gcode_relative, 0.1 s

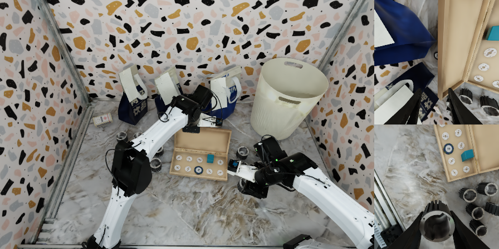R 216 -165 131, 18 32 -93, 93 -37 5, 50. L 473 20 160, 51 -6 -86, -85 8 -51, 49. Camera -109 53 868, 63 -1 -78, 0 -100 2

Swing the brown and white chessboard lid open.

T1 G91 G1 X-12.5 Y6.7 Z0.3 A0.2 B-0.2 C1.1 S36.5
T2 G91 G1 X0.0 Y0.0 Z0.0 A0.0 B0.0 C0.0 S48.2
